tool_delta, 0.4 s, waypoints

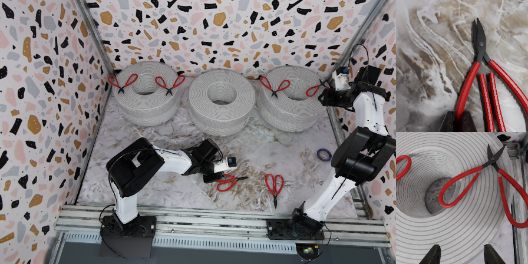R 526 736 615, -7 78 62, 99 10 -1, 41. L 99 918 360, 62 78 6, 8 1 -100, 9. Camera 931, 0 85 52, 100 0 0

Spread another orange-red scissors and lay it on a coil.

R456371441510491523501 L537494454504501486491
